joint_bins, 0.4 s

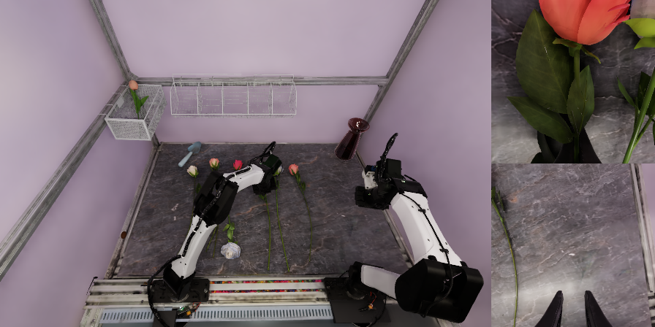R joints -13 66 58 -58 0 -3, 260 -362 173, 40 -8 -91, -18 -98 1, 24. L joints -40 133 104 -42 -5 -47, 415 -20 20, 30 -14 -94, 11 -98 18, 3. Camera -154 86 866, 66 -2 -75, -1 -100 1

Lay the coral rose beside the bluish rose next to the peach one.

128 128 128 128 128 128 67 128 129 130 125 128 127 0
